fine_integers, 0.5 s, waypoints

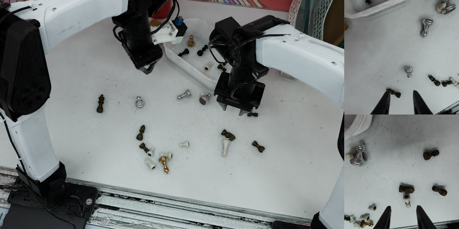R 267 -84 92, -2 -2 -100, -21 -98 2, 35. L 326 147 140, 8 -4 -100, -77 -64 -3, 34. Camera -121 3 717, 48 8 -87, 17 -98 1
26739,-8445,9173,31063,-3261,-248,3476,32610,14719,13995,28335,-13346,1350,3365

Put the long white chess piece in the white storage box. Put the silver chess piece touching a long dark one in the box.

20911,-8473,5974,31303,-201,-147,3598,29134,16464,8812,28059,-14237,-178,3438
